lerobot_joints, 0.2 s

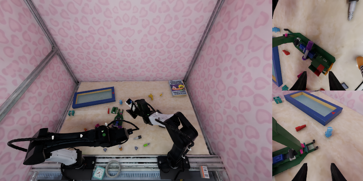R joints 34 97 45 20 -16 -13, 349 -12 105, 52 69 -51, 82 -58 5, 41. L joints -74 81 55 -52 -28 5, 152 63 118, 49 -5 -87, -84 -27 -47, 40. Camera -114 -80 884, 64 1 -77, 0 -100 -2
{"right_j1.pos": 34.1, "right_j2.pos": 96.8, "right_j3.pos": 45.4, "right_j4.pos": 19.5, "right_j5.pos": -15.8, "right_j6.pos": -13.4, "right_grip.pos": 43, "left_j1.pos": -74.1, "left_j2.pos": 80.5, "left_j3.pos": 55.4, "left_j4.pos": -51.7, "left_j5.pos": -28.3, "left_j6.pos": 4.6, "left_grip.pos": 42}

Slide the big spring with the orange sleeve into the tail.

{"right_j1.pos": 34.1, "right_j2.pos": 96.8, "right_j3.pos": 45.4, "right_j4.pos": 19.5, "right_j5.pos": -15.8, "right_j6.pos": -13.4, "right_grip.pos": 44, "left_j1.pos": -76.8, "left_j2.pos": 72.2, "left_j3.pos": 50.4, "left_j4.pos": -57.2, "left_j5.pos": -20.9, "left_j6.pos": 0.2, "left_grip.pos": 42}
